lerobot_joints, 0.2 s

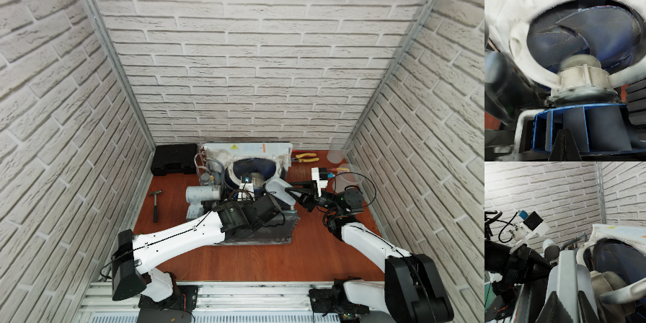R joints 8 74 33 62 -67 31, 284 -110 297, 25 96 14, 95 -22 -21, 16. L joints -63 87 81 -51 -48 -50, 268 38 250, 82 0 -57, 1 -100 0, 0. Camera -95 53 861, 66 0 -75, 2 -100 2
{"right_j1.pos": 8.4, "right_j2.pos": 74.4, "right_j3.pos": 32.7, "right_j4.pos": 62.3, "right_j5.pos": -66.5, "right_j6.pos": 30.6, "right_grip.pos": 19, "left_j1.pos": -63.5, "left_j2.pos": 87.2, "left_j3.pos": 80.8, "left_j4.pos": -51.4, "left_j5.pos": -48.3, "left_j6.pos": -50.2, "left_grip.pos": 0}

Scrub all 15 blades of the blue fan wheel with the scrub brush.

{"right_j1.pos": 10.5, "right_j2.pos": 77.2, "right_j3.pos": 30.4, "right_j4.pos": 66.3, "right_j5.pos": -65.4, "right_j6.pos": 29.6, "right_grip.pos": 0, "left_j1.pos": -63.0, "left_j2.pos": 87.3, "left_j3.pos": 79.7, "left_j4.pos": -53.8, "left_j5.pos": -45.7, "left_j6.pos": -51.8, "left_grip.pos": 0}
